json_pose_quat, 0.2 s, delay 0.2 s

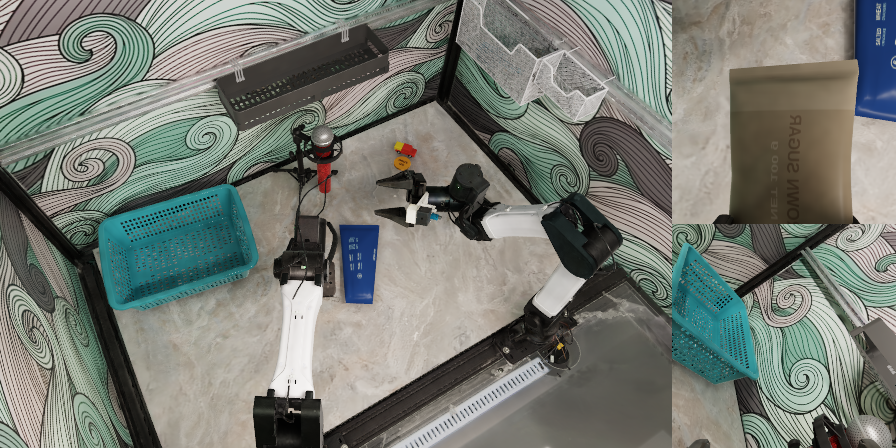R 374 -92 256, 48 88 5, 47 -31 83, 61. L 289 134 212, 31 -13 -94, -44 -90 -2, 49. Camera -146 305 1189, 46 -25 -85, -49 -87 -1
{"right": {"position": [0.374, -0.092, 0.256], "rotation": [0.033, -0.358, -0.587, -0.725], "gripper": 0.061}, "left": {"position": [0.289, 0.134, 0.212], "rotation": [0.029, 0.959, -0.226, 0.171], "gripper": 0.049}}

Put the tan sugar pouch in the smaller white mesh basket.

{"right": {"position": [0.342, -0.022, 0.246], "rotation": [0.052, -0.090, -0.728, -0.678], "gripper": 0.062}, "left": {"position": [0.310, 0.088, 0.249], "rotation": [0.049, 0.915, -0.326, 0.232], "gripper": 0.038}}
